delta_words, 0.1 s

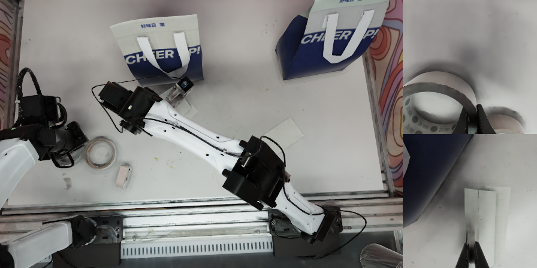R -106 704 190, 11 93 34, 69 17 -70, 8. L -368 750 108, -7 99 12, 84 -1 54, 11. Camera 773, -1 99 17, 100 1 0

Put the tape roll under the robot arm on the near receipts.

R left 5 down 38 away 11 tipaway 1 cw 1 tipright 1 close 8 L down 7 near 7 tipnear 1 close 11
